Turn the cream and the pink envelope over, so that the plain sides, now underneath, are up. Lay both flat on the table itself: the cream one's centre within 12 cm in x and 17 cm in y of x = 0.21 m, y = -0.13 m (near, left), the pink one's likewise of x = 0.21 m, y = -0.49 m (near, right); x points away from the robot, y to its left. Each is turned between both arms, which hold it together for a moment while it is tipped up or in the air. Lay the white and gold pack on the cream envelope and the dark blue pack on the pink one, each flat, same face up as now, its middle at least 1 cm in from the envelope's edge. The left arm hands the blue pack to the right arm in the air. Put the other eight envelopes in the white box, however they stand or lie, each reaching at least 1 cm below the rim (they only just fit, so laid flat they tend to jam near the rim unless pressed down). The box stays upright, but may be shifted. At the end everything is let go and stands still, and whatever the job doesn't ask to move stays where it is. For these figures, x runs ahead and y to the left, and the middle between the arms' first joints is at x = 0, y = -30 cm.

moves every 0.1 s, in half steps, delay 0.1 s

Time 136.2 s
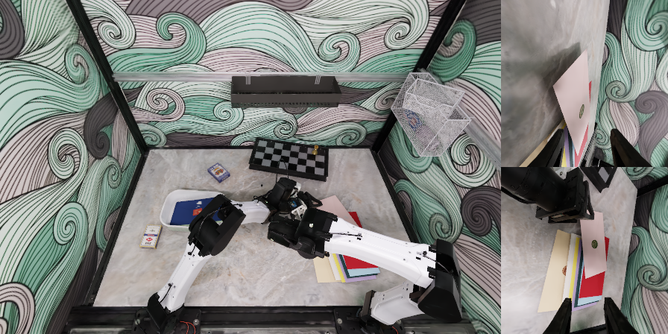C549 R554673338538573557578442523033 L566706376592537514537407508047

L499502496
L499502496
hold
hold
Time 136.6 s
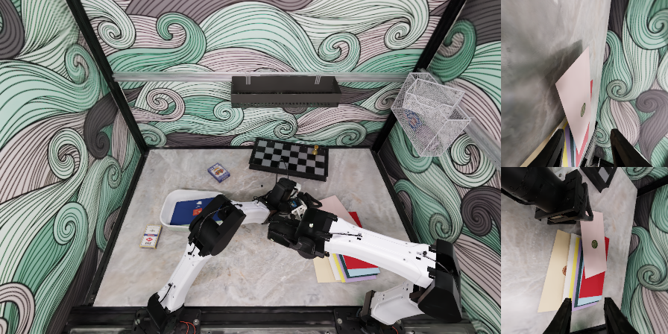C549 R554673338538573557578442523033 L566706375592537513537407507047

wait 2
L503514500
L507530498
L510544498
L513552498
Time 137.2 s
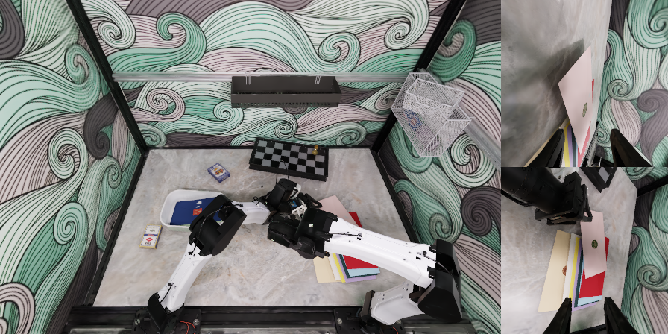C549 R554673338538573557578442523033 L566710375592538512537408508047

L516532504
L520508511
L530498518
L536498521
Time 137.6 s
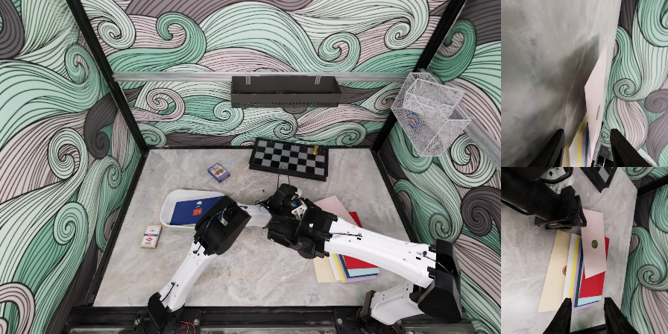C549 R554673338538573557578442523033 L568714375592538511537407507047

L540498522
L539498524
L531498522
L524498521497494503500
